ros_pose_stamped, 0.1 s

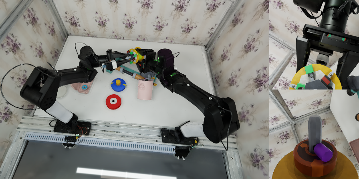R 337 -28 274, 64 74 -20, -37 6 -93, 60. L 303 24 290, 14 -98 11, -53 -17 -83, 24. Camera -188 -47 839, 50 3 -87, 9 -100 2
right_pose: {position: {x: 0.3374, y: -0.0283, z: 0.2743}, orientation: {x: -0.674, y: 0.384, z: -0.120, w: 0.620}}
right_gripper: {position: 0.0595}
left_pose: {position: {x: 0.3025, y: 0.0244, z: 0.2898}, orientation: {x: 0.235, y: -0.623, z: 0.727, w: 0.166}}
left_gripper: {position: 0.0239}

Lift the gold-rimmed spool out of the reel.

right_pose: {position: {x: 0.3383, y: -0.0306, z: 0.2742}, orientation: {x: -0.673, y: 0.384, z: -0.121, w: 0.621}}
right_gripper: {position: 0.0523}
left_pose: {position: {x: 0.3032, y: 0.0267, z: 0.2886}, orientation: {x: 0.238, y: -0.622, z: 0.726, w: 0.169}}
